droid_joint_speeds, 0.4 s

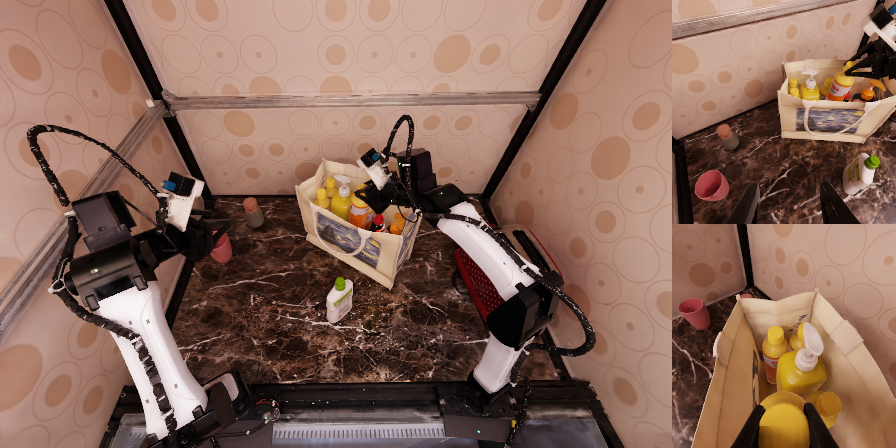R joints 33 103 108 -34 -15 -13, 442 -18 334, 61 63 -48, 74 -67 6, 30. L joints 29 67 102 -76 52 34, 255 296 434, 79 -46 -40, -50 -86 0, 45. Camera -129 60 881, 64 -1 -77, -1 -100 0

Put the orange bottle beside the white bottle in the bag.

[-0.01, 0.10, -0.22, 0.23, 0.01, 0.01, 1.00, 0.00, 0.00, 0.00, 0.00, 0.00, 0.00, 0.52]
